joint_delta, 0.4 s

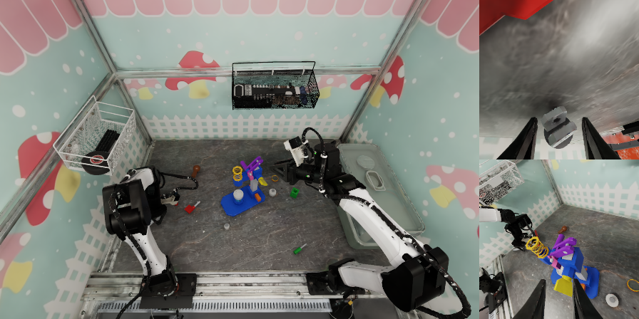R joints 19 73 63 -18 -37 8, 327 -87 291, 48 79 -37, 70 -60 -39, 27. L joints 15 110 70 -66 -12 61, 251 411 21, -31 14 -94, -71 -69 13, 47. Camera -115 47 883, 63 -1 -78, -1 -100 0

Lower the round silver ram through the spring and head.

R500500500500500500501 L502500500505507503496
